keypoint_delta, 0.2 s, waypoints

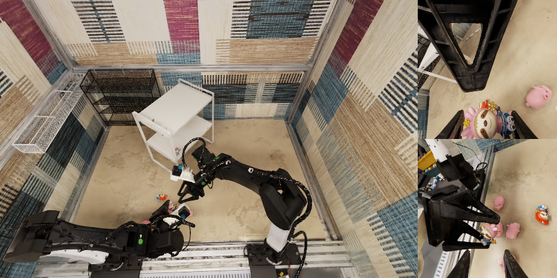R -118 734 300, -75 51 -42, -19 44 88, 39. L -157 774 269, 17 45 88, 63 64 -45, 51. Camera 898, -1 78 63, 100 1 0

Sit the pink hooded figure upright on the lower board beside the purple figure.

R501508494505498493505507498 L509491500508490502512504497
